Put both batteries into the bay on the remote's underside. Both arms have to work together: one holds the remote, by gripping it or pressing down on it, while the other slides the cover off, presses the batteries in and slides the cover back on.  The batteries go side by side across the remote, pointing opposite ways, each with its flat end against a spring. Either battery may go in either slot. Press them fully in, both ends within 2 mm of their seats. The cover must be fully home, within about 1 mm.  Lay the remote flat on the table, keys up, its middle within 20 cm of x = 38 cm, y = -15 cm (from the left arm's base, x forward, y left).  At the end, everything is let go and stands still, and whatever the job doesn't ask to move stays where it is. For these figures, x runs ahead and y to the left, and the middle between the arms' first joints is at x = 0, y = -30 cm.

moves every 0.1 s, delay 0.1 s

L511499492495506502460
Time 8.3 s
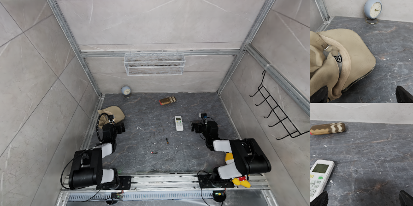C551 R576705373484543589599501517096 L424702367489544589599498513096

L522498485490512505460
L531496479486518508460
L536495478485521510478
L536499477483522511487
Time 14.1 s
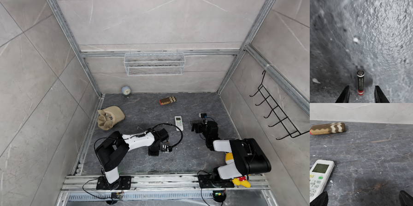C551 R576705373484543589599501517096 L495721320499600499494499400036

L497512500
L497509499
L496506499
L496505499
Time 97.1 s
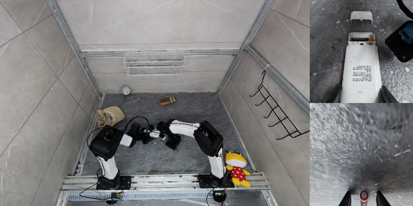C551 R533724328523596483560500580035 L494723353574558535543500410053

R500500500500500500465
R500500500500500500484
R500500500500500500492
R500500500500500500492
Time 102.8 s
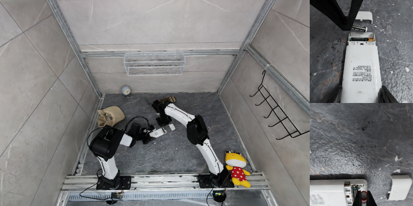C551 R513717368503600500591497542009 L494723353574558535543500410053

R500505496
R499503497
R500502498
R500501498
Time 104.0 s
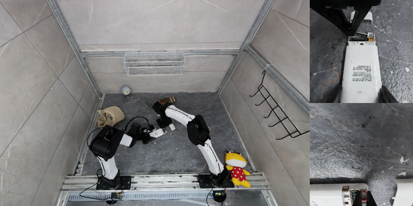C551 R514720368501600501591498541009 L494723353574558535543500410053

R502503494
R502503494498499498492
R502503493498499498492
R502503494498499498492
R502502494
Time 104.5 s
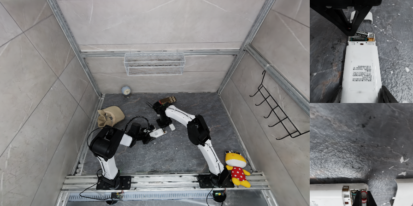C551 R514720367501600502591498541009 L494723353574558535543500410053

R501502496
R501502496
R501502497
R501502497
R502502498
R501502498
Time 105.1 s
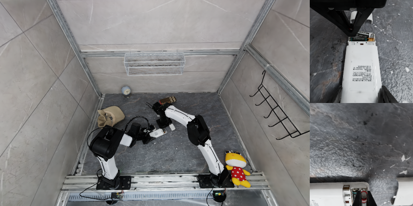C551 R514720367502600502591498542009 L494723353574558535543500410053

R501502499
R502502499
R501502500
hold
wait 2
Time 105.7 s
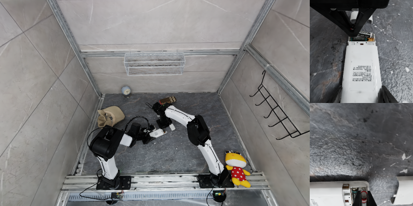C551 R514720366502600501591497542009 L494723353574558535543500410053

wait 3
R500501501500500500514
R500501501500500500507
hold
R499501502
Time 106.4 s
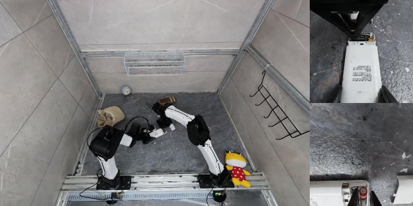C551 R514720366503600500591497542017 L494723353574558535543500410053

R499501502
R499501502
R499500502
R497494503
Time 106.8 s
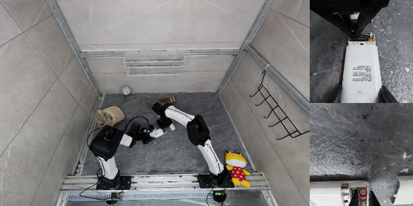C551 R514721366503600500591497542016 L494723353574558535543500410053

R497488504
R497487505
R498487505
R499491502
R500495500
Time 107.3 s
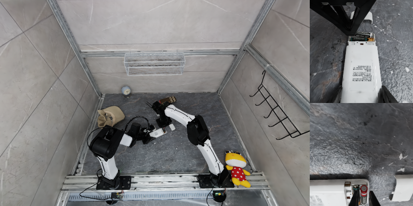C551 R513718367503600501591497542016 L494723353574558535543500410053

R499496500
R499496501
R499497501
R499497502
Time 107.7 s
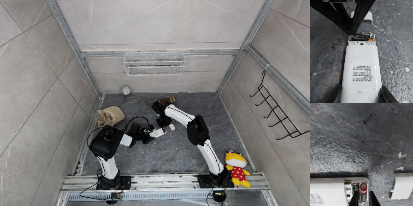C551 R514718367503600500591497542016 L494723353574558535543500410053

R499498501
R499498501
hold
hold
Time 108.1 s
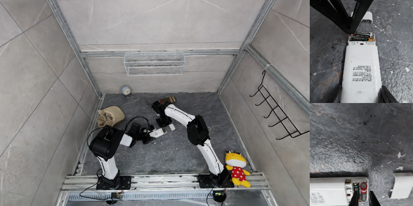C551 R513717367503600501591497542016 L494723353574558535543500410053

hold
hold
hold
R500500500501500500484
R500500500501500500484
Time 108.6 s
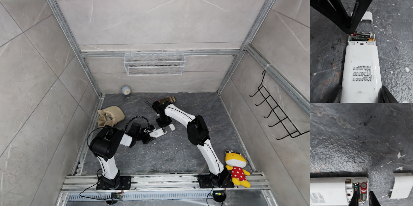C551 R513717367503600501591497542010 L494723353574558535543500410053

hold
hold
hold
hold
R502503498
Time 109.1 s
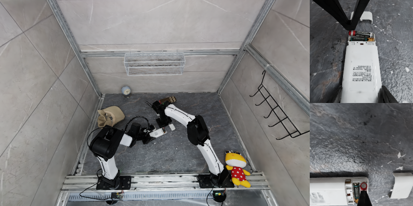C551 R514717367503600500591497542000 L494723353574558535543500410053

R502505499
R501505499500500500500
R500503499
R501506497499500499500
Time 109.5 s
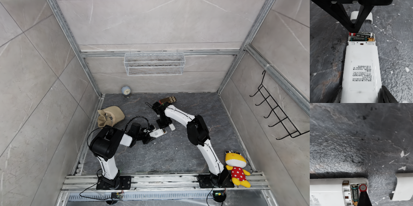C551 R514719366504600499591497542000 L494723353574558535543500410053

R502508496
R504511493496500498500
R506514490495500497500
R508517487494500496500
R509520483493500495500
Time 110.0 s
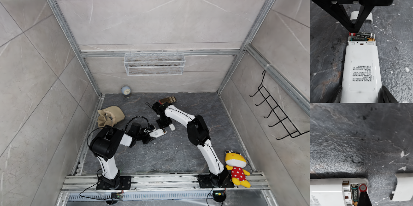C551 R514719366504600500591497542000 L494723353574558535543500410053

R511521481492500494500
R512524478490500493500
R511521480491500493500
R510520481491500494500
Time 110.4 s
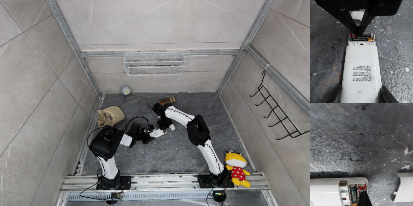C551 R515721364505600498591497542000 L494723353574558535543500410053

R507515486494500495500
R504511492497500497500
R502508496499500499500
R500505500501500500500
R500505499
R500506499
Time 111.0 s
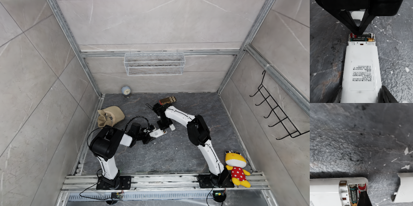C551 R515721364504600499591497542000 L494723353574558535543500410053

R500506498
R500505498
R500506498
R500506498
R500505498
R500505498
R500505498
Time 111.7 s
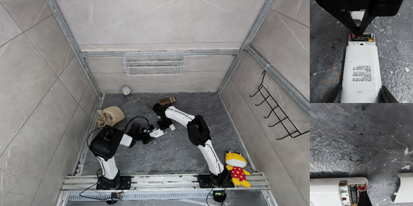C551 R515721364504600499591497542000 L494723353574558535543500410053

R500505498
R500505498
R500505498
R500505498
R500491499
R500477499
R503467501499502500540
R505460504500504501540
R515469506500511501540
R524478505500516502540
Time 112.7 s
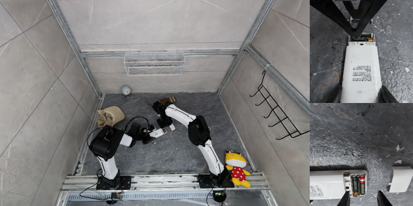C551 R515716365504600499591497542042 L494723353574558535543500410053

R530485508500520503532
R529487510502520504514
R519485513504517505500
R511487512505514506500
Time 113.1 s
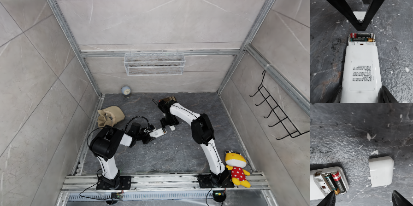C551 R525717366506600494596496527077 L494723353574558535543500410053

R506487510505511506500
R505488508505510505500
R505486510505509505500
R505485511505509505500
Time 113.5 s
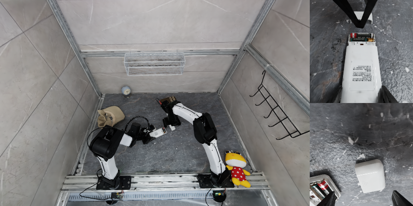C551 R528719367504600495598497518077 L494723353574558535543500410053

R505485511505508505500
R505485510505508504500
R503484508505507504500
R501483508504528503500
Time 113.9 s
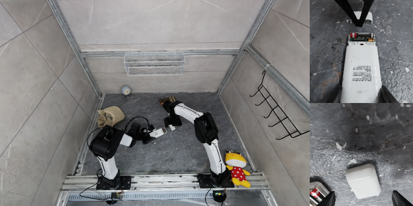C551 R531721368503600495599498512077 L494723353574558535543500410053

R500481507504551502500
R499480508504569502500
R499480508504579502500
R499480507504584501500
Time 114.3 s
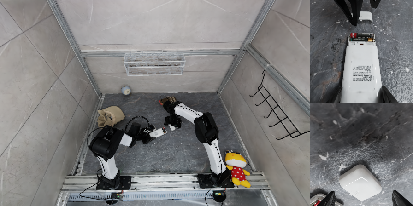C551 R530721368502600495595497470077 L494723353574558535543500410053

R500481507504587501500
R500480507504564502500
R500480507504541502500
R501480506504522502500
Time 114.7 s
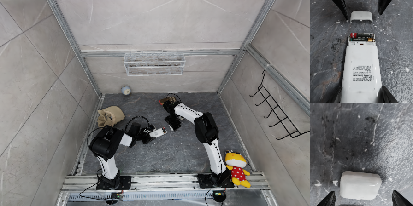C551 R530721369501600495554496416077 L494723353574558535543500410053

R501481506503513502500
R501481506503508502500
R501481506504505502500
R501482505503503502500
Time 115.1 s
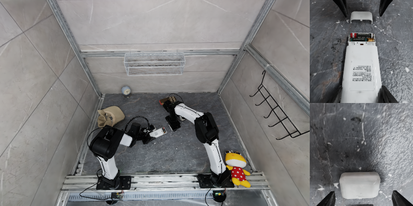C551 R530720369501600496543496410077 L494723353574558535543500410053

R501485504503501501500
R500492502
hold
R501502500
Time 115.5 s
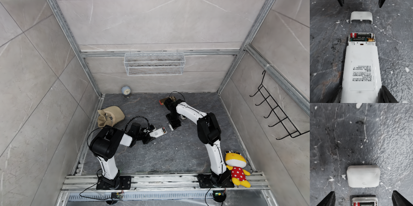C551 R530716370498600499540500408077 L494723353574558535543500410053

R500502500
R500502500
R500502500
R500503500
R500503500
R500503500
R500503500
R500503500
R501509500
R500513500
R500517500
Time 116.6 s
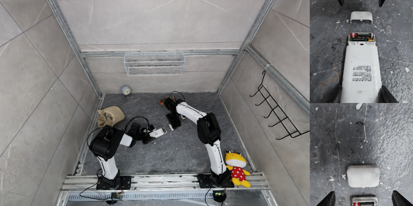C551 R530715371499600500540500408077 L494723353574558535543500410053

R501518498
R502519498
R502520497498500500500
R502521497
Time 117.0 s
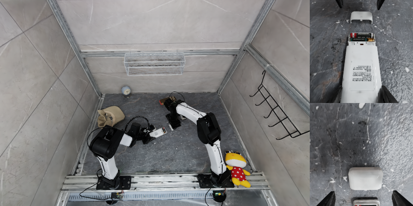C551 R530717371498600501540501408077 L494723353574558535543500410053

R502523496
R501521497
R501519497
R502518496497499500500
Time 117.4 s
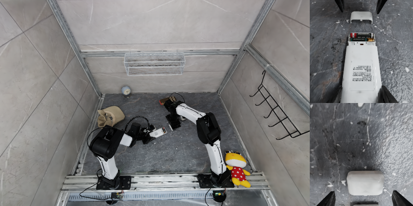C551 R530719371498600501540502409077 L494723353574558535543500410053

R502516496497499499500
R502515495497500499500
R502514495497500499500
R502514495497500499500
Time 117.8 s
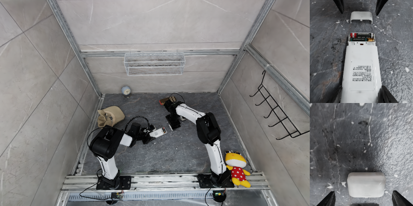C551 R530720371498600501541502409077 L494723353574558535543500410053

R502513495497500499500
R502509497
R500503499
hold
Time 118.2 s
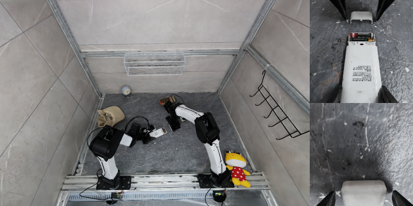C551 R531724370499600499541500409077 L494723353574558535543500410053

hold
hold
R500499500500500501467
R500499500500500501467
R500499500500500501481
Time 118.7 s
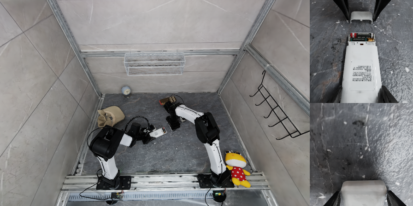C551 R531724370499600499541500409058 L494723353574558535543500410053

R500498500500500500492
R500498500500500500492
R500498500500500500492
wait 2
R500489500
R500479500
R489477496498499498490
R478477494497499497490
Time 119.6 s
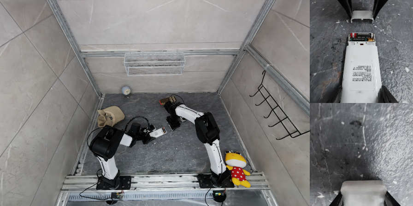C551 R531722370499600498541498409053 L494723353574558535543500410053

R479484494497499497490
R480498486494499495490
R485506482492500493490
R485505486493501493490
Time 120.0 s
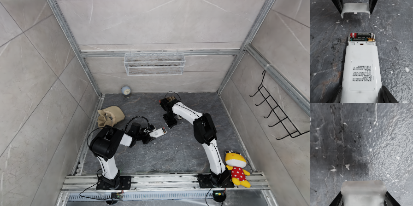C551 R524717370499600497544498410053 L494723353574558535543500410053

R486501489495501494490
R488499490496501495490
R493499490497502495490
R495500491497502495490
